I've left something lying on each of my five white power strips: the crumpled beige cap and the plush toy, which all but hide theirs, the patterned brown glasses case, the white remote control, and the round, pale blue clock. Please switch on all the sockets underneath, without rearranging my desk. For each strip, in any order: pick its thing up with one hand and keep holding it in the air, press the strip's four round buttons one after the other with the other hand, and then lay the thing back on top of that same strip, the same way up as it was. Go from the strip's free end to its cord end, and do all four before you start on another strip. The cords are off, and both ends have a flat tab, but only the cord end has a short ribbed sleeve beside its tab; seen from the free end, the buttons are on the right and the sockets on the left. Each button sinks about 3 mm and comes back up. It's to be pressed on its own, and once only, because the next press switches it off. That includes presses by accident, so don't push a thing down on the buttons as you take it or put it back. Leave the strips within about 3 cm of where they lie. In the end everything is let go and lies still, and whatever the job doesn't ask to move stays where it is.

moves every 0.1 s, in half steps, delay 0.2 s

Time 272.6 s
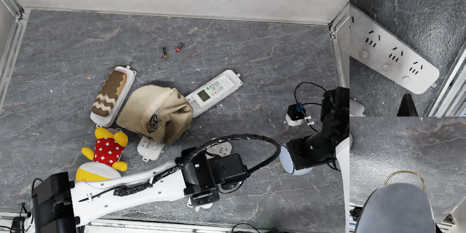C570 R578678285501600499597500523044 L517692270512599503523500403000

L504506500
L503506502
L502506501
L502506501
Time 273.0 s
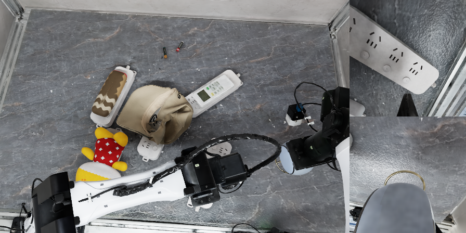C570 R578678285501600499597500523044 L518692270513599503523500403000

L503506499
L502506501
L502506501
L500522500499500506500
L498538499497500510500
L494554499496500514500
L489562498494500517500
L489552498496500514500
L489542498497500512500
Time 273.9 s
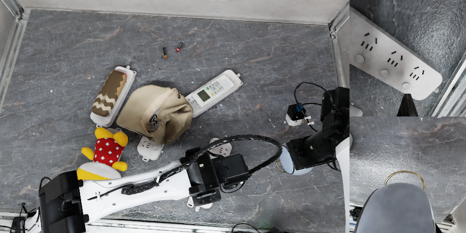C570 R578678285501600499597500523044 L518696270509600502523500403000

L489532498498500508500
L488530497499500506500
L488526497499500506500
L484526495498500508500
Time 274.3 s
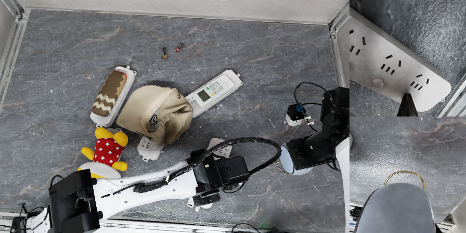C570 R578678285501600499597500523044 L518701270505600501523500403000

L483524494497500510500
L483524494497500510500
L481522496497500510500
L481520496498500508500
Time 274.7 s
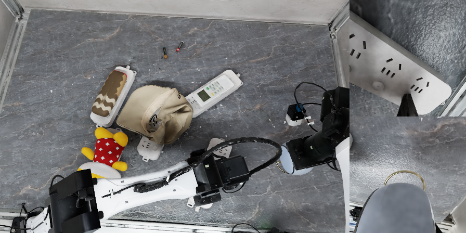C570 R578678285501600499597500523044 L518702270506600501523500403000

L481518496498500508500
L483518497498500508500
L486512496499500506500
L486512496499500506500
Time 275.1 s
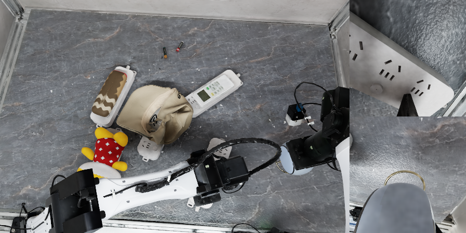C570 R578678285501600499597500523044 L518703270506600501523500403000

L486512496499500506500
L486512496499500506500
L486512496499500506500
L486512496499500506500
L486512496499500506500
L486512496498500508500
L486512496498500508500
L486512496498500508500
L486492496498500508500
L486470496499500506500
L484426495499500506500
L490384497
R482500499500494500500 L465366504501496498527
R463502496500486500500 L429370509501492498527
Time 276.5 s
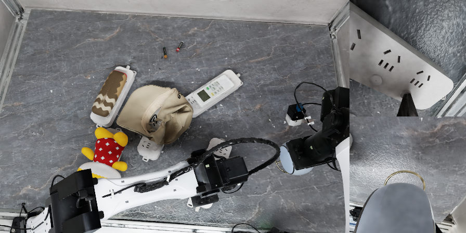C570 R578678285501600499597500523044 L516700270502600500523500403000

R428498492500478500500 L382400513500486500540
R402494485500474500500 L369412519500482496540
R385490478500476500500 L363432522503478490540
R382486471500480500500 L370446522504476489539
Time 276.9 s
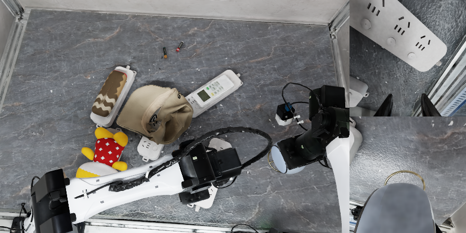C570 R571678286501600499595500533044 L505688271498600499527499404047

R383490469497486501500 L384458521506476487525
R384490472497490501500 L404460524509476485511
R381494477500498500500 L431462521509480485500
R377500484500502500500 L451464519509484485500
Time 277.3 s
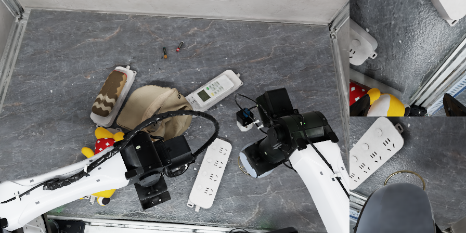C570 R550677283501600500587499550044 L480683273495600497539499408095

R400524489500508500500 L479468515508490486500
R421542495500514500500 L496474511507494488500
R457552502502516501500 L507476509507498488500
R481560505502514501500 L508476507506498490500
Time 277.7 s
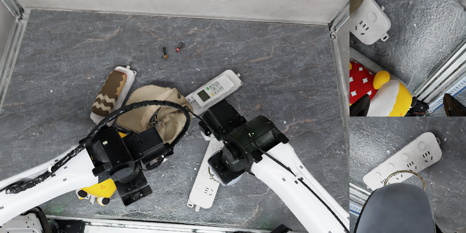C570 R530678279502600499583499556044 L471681275498600498546499411096

R492556505502510501500 L509476508506498490500
R494548506 L509474508507498488500
R493538508 L509476508506498490500
R494532506 L508478507506498490500
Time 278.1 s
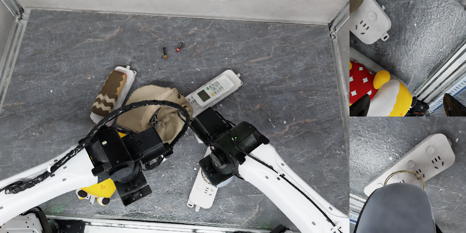C570 R528685279502600498586499551044 L471681275498600498546499411096

R495522504 L506486506503498495500
R496516502 L506492506
R497510501 L507496504
R499510497 L503500502
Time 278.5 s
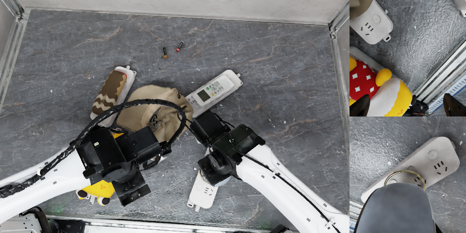C570 R527689280501600500587499550044 L471679275501600500547500412096

R502510497
R502510497
R502508497
R499504497
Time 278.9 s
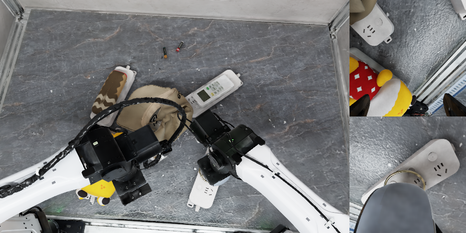C570 R527689280501600500587499550044 L471678275502600501547500412096

hold
hold
hold
hold
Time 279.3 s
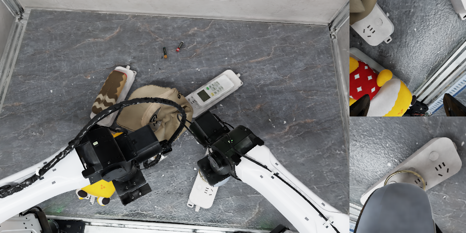C570 R527690279501600500587499550044 L471678275502600501547500412096

R500500500500500500540
R500500500500498500540
R500500500500498500528
R500500500500500500506
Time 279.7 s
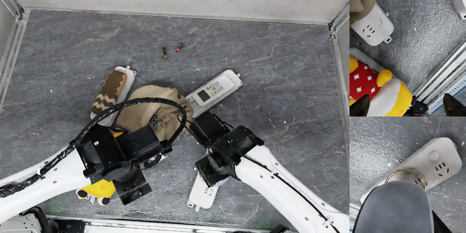C570 R527690279501600500587499549071 L471678275502600501548500412096

hold
hold
hold
hold
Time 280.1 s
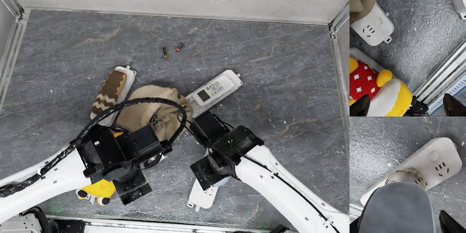C570 R527690279501600500587499549088 L471678275502600501548500412096

R500480500
R500460500
R500418500
R503384499
R507376492
R513382482
R519412476494500494508
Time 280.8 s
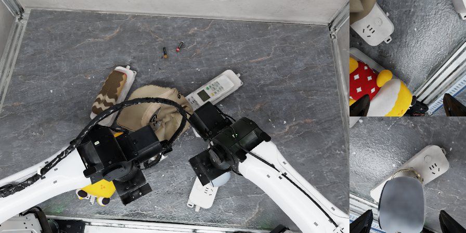C570 R525678282499600503587500549088 L471678275502600501548500412096

R519434476492500493508
R518466478492500493500
R515484483494500494500
R512494488496500495500
